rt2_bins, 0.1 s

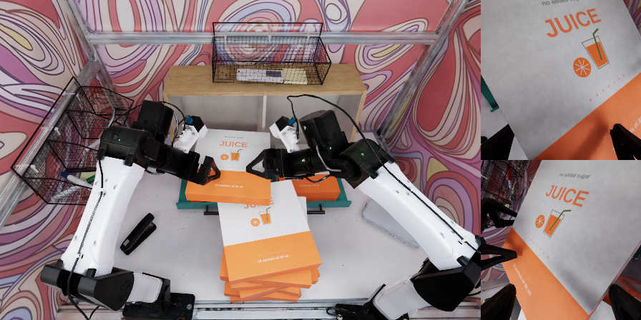R 263 25 341, 23 77 -60, 46 -63 -63, 92. L 261 183 331, 36 -50 -78, -47 -83 31, 93. Camera -140 57 870, 63 4 -78, 6 -100 0

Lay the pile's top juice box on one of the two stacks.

0 135 132 127 127 128 128 9 135 132 127 128 128 129 9
